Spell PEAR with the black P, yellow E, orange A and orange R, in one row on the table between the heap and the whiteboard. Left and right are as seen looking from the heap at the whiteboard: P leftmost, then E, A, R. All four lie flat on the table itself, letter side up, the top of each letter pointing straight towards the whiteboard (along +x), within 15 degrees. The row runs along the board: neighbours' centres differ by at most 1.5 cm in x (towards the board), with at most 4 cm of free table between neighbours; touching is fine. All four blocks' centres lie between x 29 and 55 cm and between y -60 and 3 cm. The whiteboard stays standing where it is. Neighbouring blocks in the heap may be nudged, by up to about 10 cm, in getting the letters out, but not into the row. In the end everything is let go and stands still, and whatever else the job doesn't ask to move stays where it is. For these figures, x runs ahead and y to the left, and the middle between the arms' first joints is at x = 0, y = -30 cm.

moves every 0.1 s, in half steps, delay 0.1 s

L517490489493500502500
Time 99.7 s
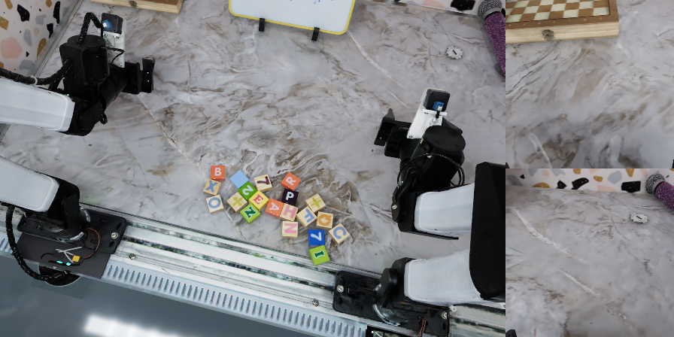C565 R582659351525532591597490476094 L435661390509546588599509486094

L534480476485500501500
L554464466476500502500
L559450463472498503500
L550462460465494505500
L544482447457492508500
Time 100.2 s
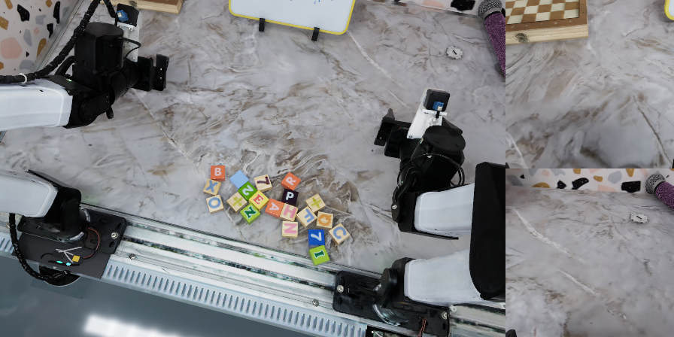C565 R582659351525532591597490476094 L448652385514555583598507479094

L540492440454490511500
L539490437456490512500
L540488440456490512500
L539494437455488514500
L539496437457490515500
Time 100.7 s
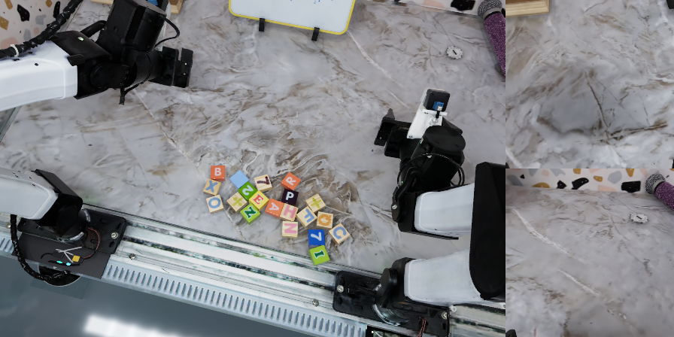C565 R582659351525532591597490476094 L460647377513572568597505476094

L541494436457490515500
L539492437457490513500
L541492438459490513500
L544494433457492513500
L550496430457494513500
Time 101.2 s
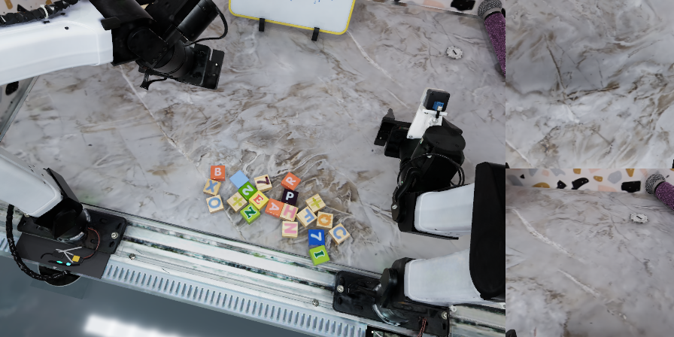C565 R582659351525532591597490476094 L474644367508586550597504476094

L549498432458494511500
L548500430457494513500
L548502430457496513500
L548502430457496513500
L545504431459496513500
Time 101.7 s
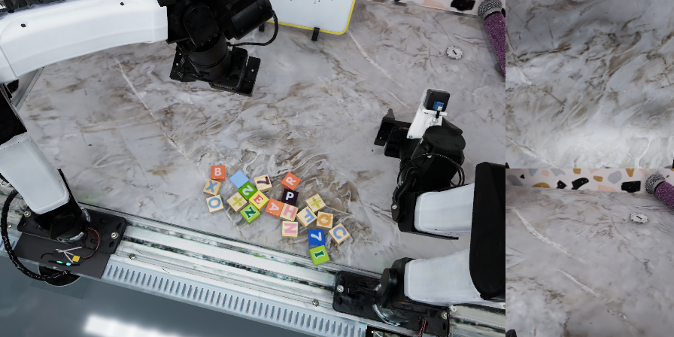C565 R582659351525532591597490476094 L489643357505596529597502475094

L537504437461496514500
L529504442466496514500
L518504449470496513500
L509502455475496512500
L507500462479498512500
